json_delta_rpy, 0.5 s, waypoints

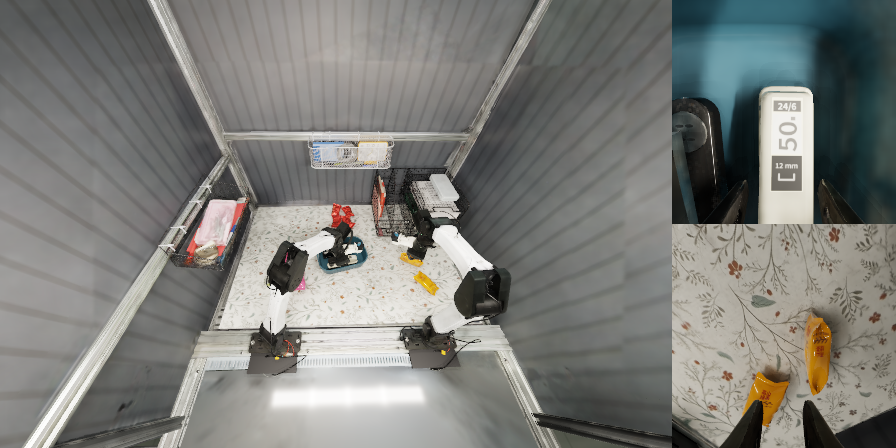R 304 -281 141, 10 1 -99, 85 -52 8, 26. L 345 20 29, 6 -27 -96, -97 -23 0, 47. Camera -114 66 882, 63 -1 -78, -2 -100 0

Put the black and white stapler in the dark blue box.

{"right": {"position": {"x": -0.1, "y": 0.0, "z": 0.0}, "rotation": {"roll": 0.1, "pitch": 0.0, "yaw": 0.0}}, "left": {"position": {"x": -10.7, "y": 16.6, "z": 45.2}, "rotation": {"roll": 2.7, "pitch": 2.6, "yaw": 1.3}}}
